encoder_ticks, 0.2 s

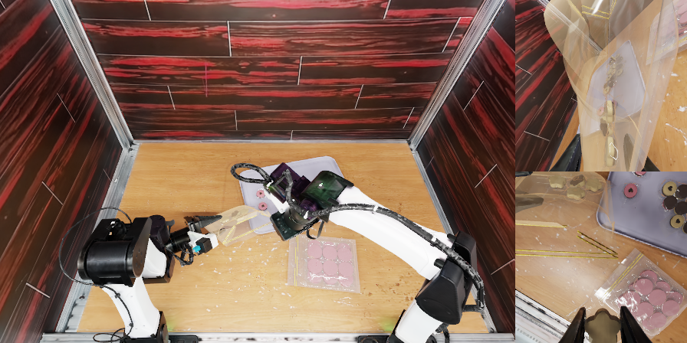R joints 49 98 95 -69 3 18, 246 -17 203, 22 19 -95, 53 -85 -5, 29. L joints 2 105 18 75 63 61, 310 164 107, 47 -88 -10, -61 -24 -76, 36. Camera -126 52 899, 63 0 -78, 0 -100 0
2611,3160,3124,1267,2087,2253,29,2068,3238,2247,2900,2763,2746,36

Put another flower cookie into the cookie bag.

2696,3309,3374,1179,2110,2377,26,2068,3238,2247,2900,2763,2746,32
